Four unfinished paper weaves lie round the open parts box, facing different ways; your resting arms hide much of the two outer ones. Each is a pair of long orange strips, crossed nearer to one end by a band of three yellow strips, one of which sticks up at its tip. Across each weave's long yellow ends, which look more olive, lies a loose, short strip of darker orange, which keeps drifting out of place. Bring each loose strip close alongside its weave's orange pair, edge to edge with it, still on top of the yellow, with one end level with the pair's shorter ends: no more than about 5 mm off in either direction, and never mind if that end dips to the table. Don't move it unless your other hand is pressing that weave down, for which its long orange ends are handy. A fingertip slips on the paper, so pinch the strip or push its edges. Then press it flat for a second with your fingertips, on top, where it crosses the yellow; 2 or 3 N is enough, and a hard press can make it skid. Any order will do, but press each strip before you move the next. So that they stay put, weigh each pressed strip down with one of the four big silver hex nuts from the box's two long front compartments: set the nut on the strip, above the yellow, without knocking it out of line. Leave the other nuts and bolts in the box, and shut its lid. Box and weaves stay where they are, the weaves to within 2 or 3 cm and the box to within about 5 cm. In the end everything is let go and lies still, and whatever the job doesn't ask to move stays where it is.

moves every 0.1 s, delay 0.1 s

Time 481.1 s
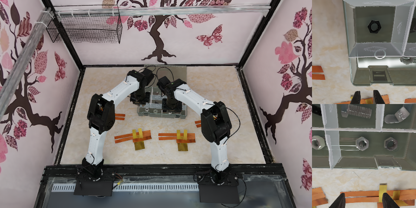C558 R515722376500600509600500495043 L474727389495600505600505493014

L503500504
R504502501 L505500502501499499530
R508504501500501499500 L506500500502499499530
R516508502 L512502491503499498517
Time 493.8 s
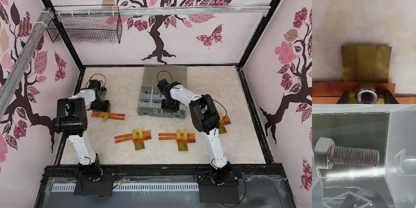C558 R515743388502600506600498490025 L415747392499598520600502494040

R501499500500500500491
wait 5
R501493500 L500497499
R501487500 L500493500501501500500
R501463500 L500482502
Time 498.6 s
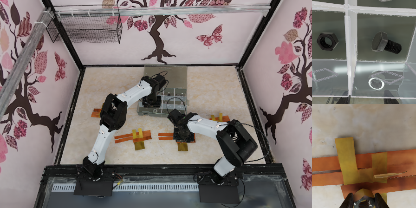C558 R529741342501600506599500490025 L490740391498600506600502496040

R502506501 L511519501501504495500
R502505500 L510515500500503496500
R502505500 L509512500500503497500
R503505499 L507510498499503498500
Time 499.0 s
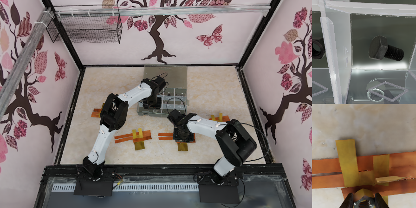C558 R529742342501600507599500490025 L491744392501600507600500495040

R503504499 L506510497499503498500
R502502500 L505510496498503499500
L505510496498503499500
L504509495498503499500
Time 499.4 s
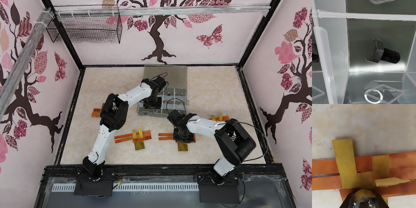C558 R530743342501600506599499490025 L492744392502600508600499495040

L503509495
L502507496
L503497501
L500500500500500500500
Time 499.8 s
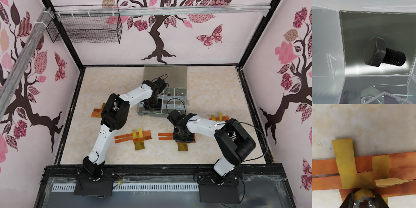C558 R530743342501600506599499490025 L492747391502600506600499493040

L500500500
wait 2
R500500500500500500516 L500500500500500500476
R500500500500500500516 L500500500500500500476
R500499500500500500512 L498500500500500501487
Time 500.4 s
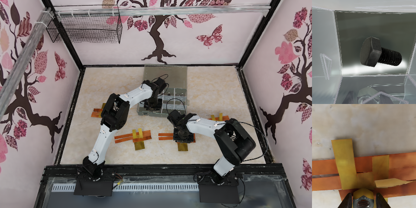C558 R530743342503600506600498490039 L493747391503600506600497493025

R499498500 L497500500500500501492
R498497500 L497500500500500501492
R498497500 L497500500500500501492
R499497501 L497500500
R499498501 L497500500
R499498501 L497500500
R498498500 L497500499
R499498500 L497500499
R499498501 L497500499
R499498501 L498500499
L498500499
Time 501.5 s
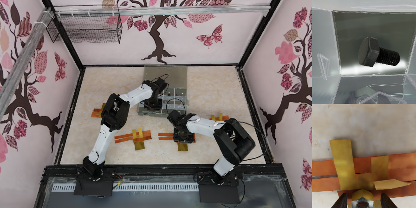C558 R530743342502600506600498490039 L493747391503600506600497492025

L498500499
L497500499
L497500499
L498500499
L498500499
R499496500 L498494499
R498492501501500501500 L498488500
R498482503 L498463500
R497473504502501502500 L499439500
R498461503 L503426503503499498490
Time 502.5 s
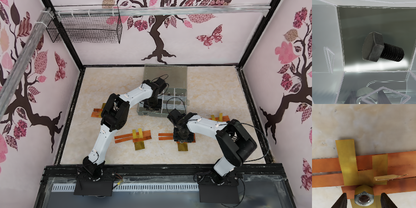C558 R529740343501600507600500490039 L492744390501600504600499492024

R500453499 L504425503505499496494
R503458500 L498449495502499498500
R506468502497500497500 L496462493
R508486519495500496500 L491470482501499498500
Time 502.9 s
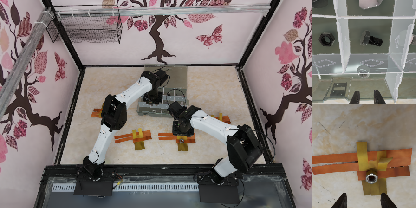C558 R527723346497599512599504490039 L492731391500600505600500492015

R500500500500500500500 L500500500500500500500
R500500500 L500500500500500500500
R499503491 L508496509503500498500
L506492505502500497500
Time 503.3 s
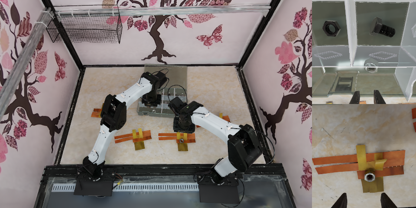C558 R528721348497599512599504490039 L489733388496600501600504492015

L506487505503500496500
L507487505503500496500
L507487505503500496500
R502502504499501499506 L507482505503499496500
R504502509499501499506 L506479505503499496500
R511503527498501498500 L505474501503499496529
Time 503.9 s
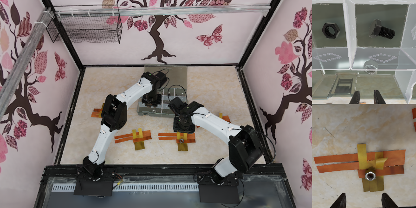C558 R528721348497599512599504490043 L490732389497600502600504492015

R518504545498500497500 L502472497502499497529
R523506561497498496500 L503475488504499497515
R526507566497496495500 L505476481508499496500
R521506553497494495500 L506478478510499495500
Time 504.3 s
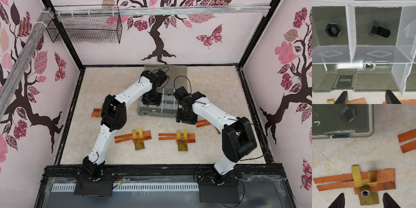C558 R533721363499599511599502484045 L490730388496600502600504491044

R516506537497493496500 L510477484512499493500
R509506516496494496500 L512478498512498492500
R504505505496495497500 L509482505509497494500
R503506500497496497500 L507485507507497495500
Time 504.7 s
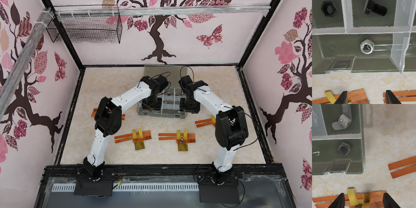C558 R538721376501599511599501487045 L490728381497600507599503490044

R503506499497497498500 L505486505505497496500
R502506499498498498500 L505486504505498496500
R501506500498499498500 L505486503505498496500
R501506500 L505487503504499496500
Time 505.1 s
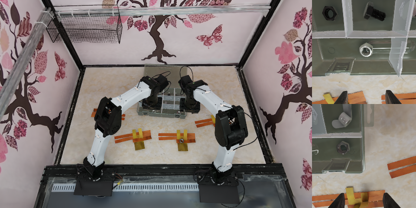C558 R538722376501600509599500489045 L491727382498600509600503492044

R501505500 L503488501503499497500
R501502501 L502494500
hold
L500502499
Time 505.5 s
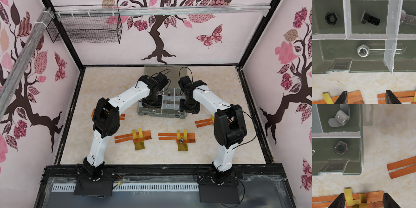C558 R539723376503600508599498489045 L492724383501599513600500493044

L500502499
L499502499
L499502499
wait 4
L500502505499501500500
L500504510498501501500
L500516522496501502500
L500531530493502504500
L496549524492502505500
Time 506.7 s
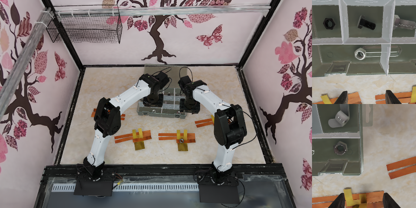C558 R539723376503600508599498489045 L494724386502599514600499492044

L492559512492502505500
L494548501494502503500
L499536501497502500500
L502528504
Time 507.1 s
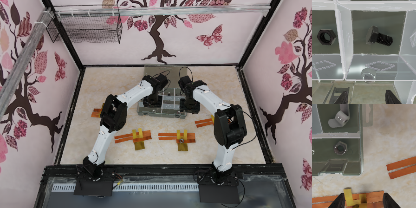C558 R539723376503600508599498489045 L491737390497600508600504492044

L502527503
L502525502
L501526501
L500523500497501500500
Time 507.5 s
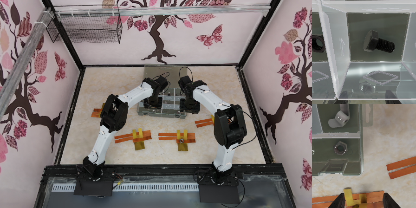C558 R539723376503600508599498489045 L492741391498600509600503492044

L499520500497500500500
L499517499497500501500
L499516499497501501500
L499515499496501501500
